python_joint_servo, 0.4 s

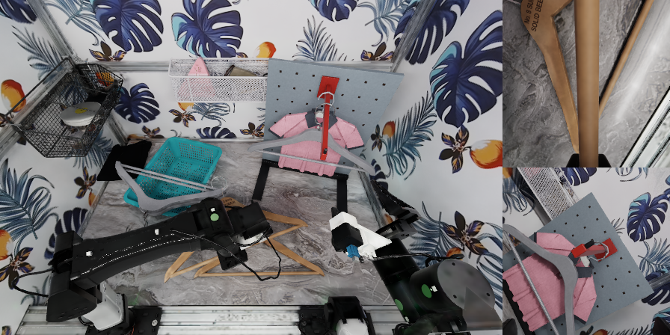R joints 2 22 61 -38 -13 -56, 165 -263 423, 97 25 2, 12 -55 83, 93. L joints -67 101 94 -76 -5 2, 152 -12 165, 12 -7 -99, -92 -37 -9, 10. Camera -55 -61 798, 63 0 -78, 0 -100 0
right.servo_j([0.030, 0.376, 1.069, -0.662, -0.224, -0.978])
right.gripper.move(0.093)
left.servo_j([-1.173, 1.767, 1.635, -1.323, -0.083, 0.031])
left.gripper.move(0.010)

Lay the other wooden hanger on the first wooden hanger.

left.servo_j([-1.149, 1.977, 1.508, -0.973, 0.209, 0.411])
left.gripper.move(0.000)
